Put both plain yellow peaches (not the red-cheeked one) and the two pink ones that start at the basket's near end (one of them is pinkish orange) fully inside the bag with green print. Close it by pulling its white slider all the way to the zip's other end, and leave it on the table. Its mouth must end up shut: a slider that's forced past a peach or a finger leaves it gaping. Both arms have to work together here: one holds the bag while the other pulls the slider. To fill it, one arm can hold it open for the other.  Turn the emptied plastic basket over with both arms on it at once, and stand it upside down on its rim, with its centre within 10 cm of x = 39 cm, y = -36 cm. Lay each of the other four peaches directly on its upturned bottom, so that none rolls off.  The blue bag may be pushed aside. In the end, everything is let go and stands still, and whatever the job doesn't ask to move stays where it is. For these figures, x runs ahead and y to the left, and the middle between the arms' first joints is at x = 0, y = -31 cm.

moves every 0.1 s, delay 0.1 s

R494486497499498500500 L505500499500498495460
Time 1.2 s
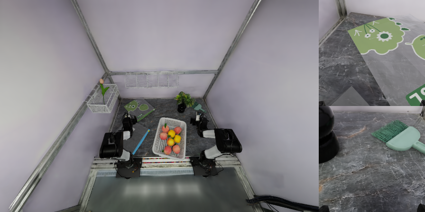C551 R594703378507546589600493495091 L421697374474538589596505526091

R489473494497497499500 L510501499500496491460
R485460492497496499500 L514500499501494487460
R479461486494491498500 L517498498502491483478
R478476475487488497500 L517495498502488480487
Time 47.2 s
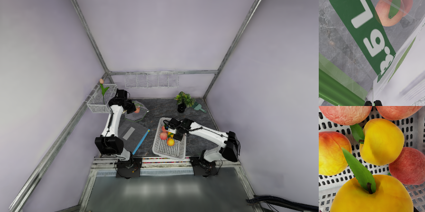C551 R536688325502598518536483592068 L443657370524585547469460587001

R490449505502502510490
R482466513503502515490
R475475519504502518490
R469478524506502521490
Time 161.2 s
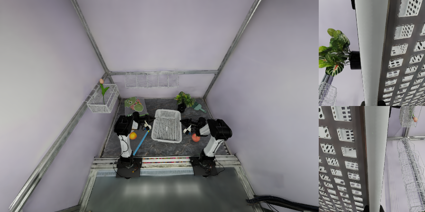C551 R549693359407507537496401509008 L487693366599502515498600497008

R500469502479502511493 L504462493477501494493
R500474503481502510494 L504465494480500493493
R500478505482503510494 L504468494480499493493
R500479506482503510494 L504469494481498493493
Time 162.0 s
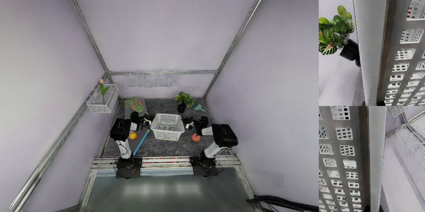C551 R549683357406507534516420559007 L487684365597502523512581443007

R501485510484507508494 L506474493485496493494
R501486511484508507494 L506476493486496493494
R502488511484509507494 L506478492487496493494
R502490512483510507494 L507479492487496494494
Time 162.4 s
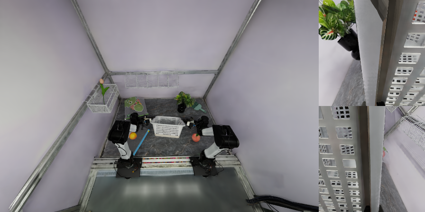C551 R549682357406507534522436574007 L487684364595505531520564426007

R502494513483510506495 L507479494487495494494
R502496513483511505495 L507478496488494494494
R502499513482511504495 L507479497489493494494
R502501514481512503495 L507481498488492494494
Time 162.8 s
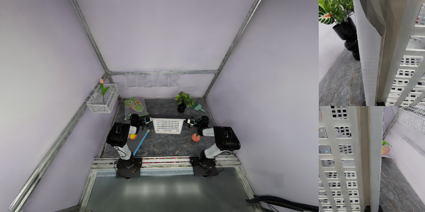C551 R549682357407509535527454585006 L487686361593510536528545415007

R502501515479513503495 L507479498487491494494
R502499515478514502495 L507476499487491494494
R502495516479515501495 L507471499489491494494
R502492518479515500495 L507468500490492495494
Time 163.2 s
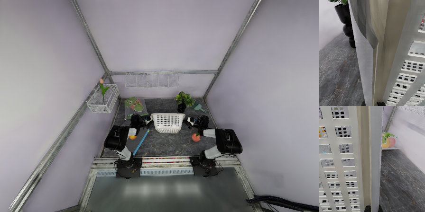C551 R550683355408514536532475591006 L487688360588519543539523411007

R502492520478515499495 L507468499490493495493
R503493521477516498495 L507469498490494496493
R504495521476518497495 L509470499489495496493
R505496520476519496495 L510469500490495496493
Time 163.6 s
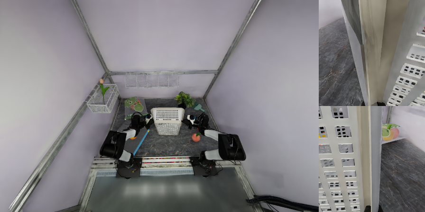C551 R549682355409522535536496593006 L486688360582529548550501414007

R507498521476519495495 L511470500490496496493
R508500521476519494495 L512470499490497496493
R509503520475517493495 L512471499490501495493
R510506519475515492495 L513472498490504494493
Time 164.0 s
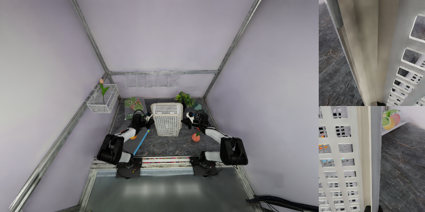C551 R548682355411531534540518590006 L485690360575543550561483423007

R511509518476513492495 L514473497490507493493
R512512518476512491495 L515474498491507493493
R512517517475511491495 L515477499490508492494
R512519516475511490495 L515479500490508491494
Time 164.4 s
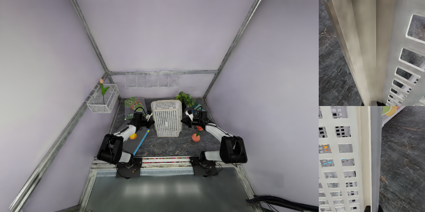C551 R548683356412539526542539582006 L485692358574555540563465431007

R512521515476510489495 L516479501490508490494
R512522514476509489495 L516479503491507489494
R512525513476508488495 L516480505490507489494
R512527512475507488495 L516482506490506489494
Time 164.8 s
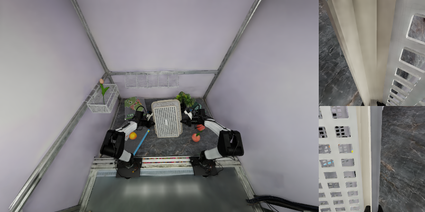C551 R548687356412545516543557570006 L485698356573563525564449443007

R513529510475506488495 L516483508490506488494
R513531508475505488495 L515484509491506488494
R513532507475505488495 L515485511491505487494
R512533506476504487495 L515487512491504487494
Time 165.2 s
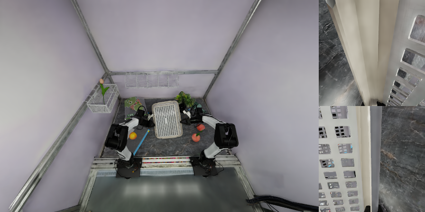C551 R548692357413548507543571556006 L485703355573567511564437456007

R512537503475503487495 L516490512491504486494
R512539502475502487495 L516493513491503486494
R513542501473501487495 L515496515490502486494
R512544500473500487495 L515499516490502486494
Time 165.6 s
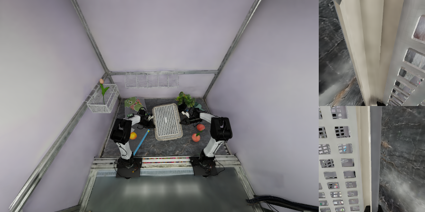C551 R548699358413549495544582537007 L486710353574567496564428473007

R512536498480499487495 L514492517497502486494
R512535496483498487495 L514492517498502487494
R511532496486497487495 L514491519501502487494
R511532498486496488495 L514492522501501487494
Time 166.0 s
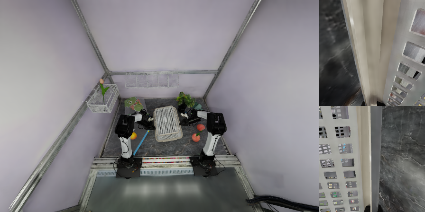C551 R549708359413547485545588516007 L486717352574564482564424491007

R511528497490496488495 L513489521505501487494
R510526495491495488495 L513488521506501486494
R510525495493495488495 L513488522507501486494
R510526496492494488495 L514489523507501486494
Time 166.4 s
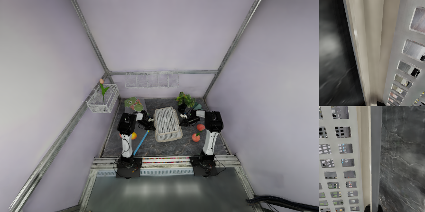C551 R549711359413545481545589507006 L486720351575562477564423498007

R510527495493494488495 L514491522507500487494
R510529494493493488495 L514494522507500486494
R510530493492494488495 L513497522506500487494
R510530492491494487495 L513498521507500487494
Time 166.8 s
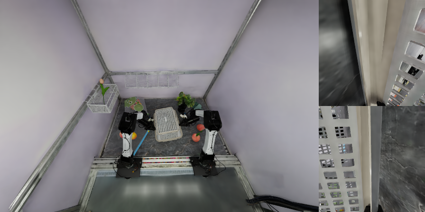C551 R549713360412543479543590504007 L486720352575560473563422503007

R510528490492494486495 L513498520509500488494
R510526489492494486495 L514498519509500488494
R510525488492494485495 L514498519509500488494
R510525488492494485495 L514497519509500488494
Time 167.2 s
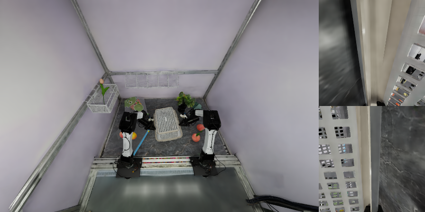C551 R549713361412542479542591504007 L486720352576559472562422503007

R510525488492494485495 L514498519509499488494
R510525488492494485495 L514498518509499489494
R510525488492494486495 L514498518509499489494
R510524487492494486495 L514498518509499489494
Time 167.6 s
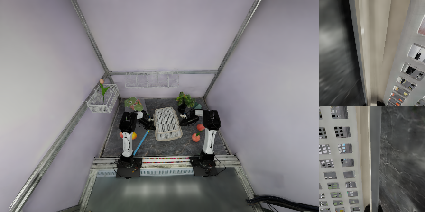C551 R549714361412542479542591504007 L486720353576559472562422503007

R510524487492494486495 L514498518509499489494
R510524487492494485495 L514498518509499489494
R510524487492494485495 L514498518509499489494
R510524487492494485514 L514498518509499489514
R510523487492494485513 L514498518509499489512
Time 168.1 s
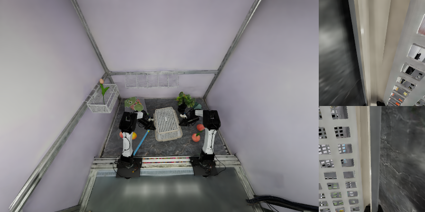C551 R550714361412543479543590503008 L486720353576559472562421503008

R509522487493494486510 L513498518509500489509
R505512492498494491500 L512501517511501491500
R504505496502495494500 L511502517511501492500
R503503498503496496500 L511502517511501492500
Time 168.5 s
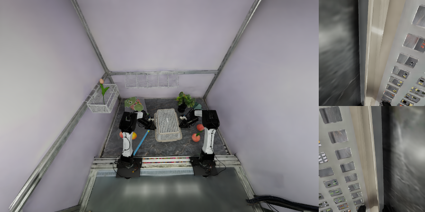C551 R551719358417548472551586496018 L487719353578556473560420506017

R503501500504497498500 L511502517512501492500
R503501500504497498500 L511502517512501492500
R510500503503498498500 L503500519512501492500
R518498505503498499500 L495498521512502492500
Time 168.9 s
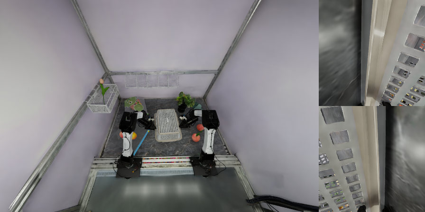C551 R551720357419550471553585498018 L487719353578556473560420507017

R526493508 L486494524512502492500
R530491510 L479491526512501492500
R527494507 L482490523512500493500
R525482504 L483474520511501493500
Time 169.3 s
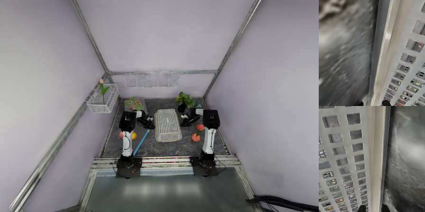C551 R558716361420552471554584502018 L481719356578556473559420505017

R524468502 L486458517511502492500
R519472502 L492459517510501491500
R515481501 L496467514510500491500
R509491497 L502475511510500491500
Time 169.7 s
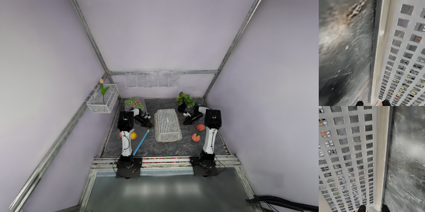C551 R562711362420552470554584502018 L477714358577557472560420504017

R506494498 L505477513511500491500
R506496501 L506478515512500491500
R506496502 L506478517513499490500
R506497502 L506479516512499491500
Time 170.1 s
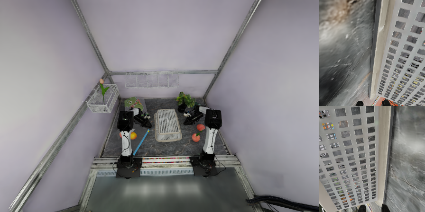C551 R562710361420551468553585500018 L476713357577557471560420502017

R505497502 L506482513509498492500
R502497501 L505487511506498493500
R500497501 L504494507503498495500
R499498500 L502499504501499497500
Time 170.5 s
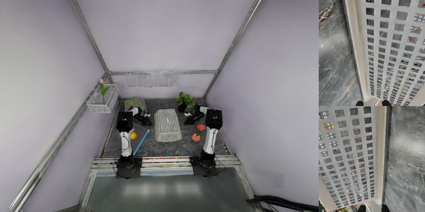C551 R564709361419551470553585500018 L477708360581554476555416496017

hold
L500502500
L500503499
L500503499
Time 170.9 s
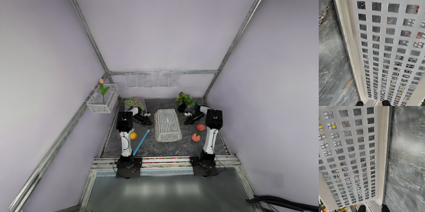C551 R564709361419551470553585501018 L478708361582553477553416496017

L500503499
L500503499
L500503499
L500502499
L500502499
L499502499
L499502499
L500502499
L500502499
L499502499
R507488497506501498540 L489488497500499504540
R515476493512501497540 L478474494502498507540
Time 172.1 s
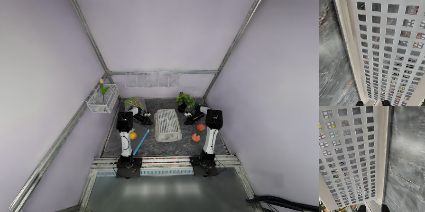C551 R564709361419551470553585501038 L478708361582553477554416496036

R520473485512500492540 L469468489505496512540
R525478480511500487533 L466464484509496515534
R526488473511499484523 L466468478509495518525
R527495468512499482507 L466477474507495519508
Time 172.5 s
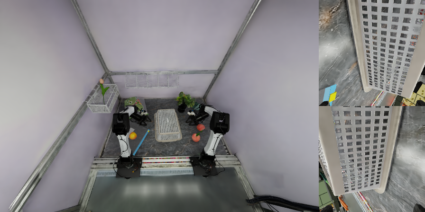C551 R569698354424561479560579512090 L468698359576563486563423493089

R529496468514500481500 L465486473505493520500
R531495470516500480500 L464490473505492521500
R531494472517500480500 L464491474506491521500
R532494472518499480500 L463491475507491522500
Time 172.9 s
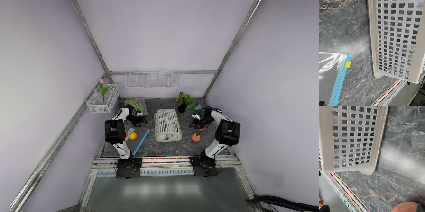C551 R577694343435576491573565523090 L458692350564576495576435494090

R532495471517499480500 L462493476508490522500
R532494471517498480500 L462495475508489522500
R531494470517498480500 L462497475508488522500
R530493471516498480500 L463498476508487522500
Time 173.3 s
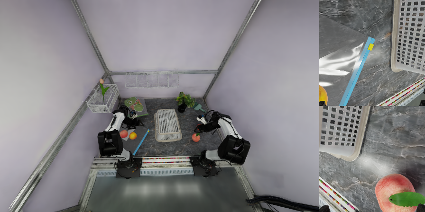C551 R584690333449586507582547532090 L449689343551586506586449498090

R522497479510497485500 L472500484506490517500
R514501489503497491500 L473501486506490516500
R508505497498497497500 L474503487505490515500
R506507499497498499500 L474503485505490515500
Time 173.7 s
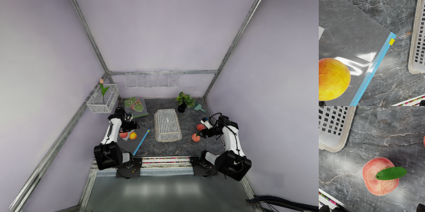C551 R589687327461590519587530538090 L441687336536592515593463504090

R505505500 L481501490505492512500
R504504500 L483501493505493511500
R504504500 L484503493504493509500
R503504500 L484502493504493509500
